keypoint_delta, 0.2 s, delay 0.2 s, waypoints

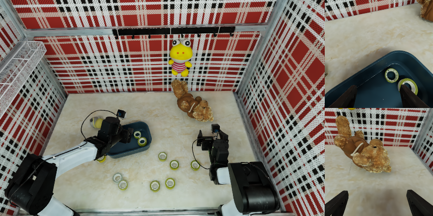R 224 791 486, 3 24 97, 100 -4 -2, 86. L -198 789 509, 22 63 75, 96 1 -29, 64. Camera 904, -1 78 63, 100 1 0

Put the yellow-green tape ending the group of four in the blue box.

R500500500 L387473410520490489552454526
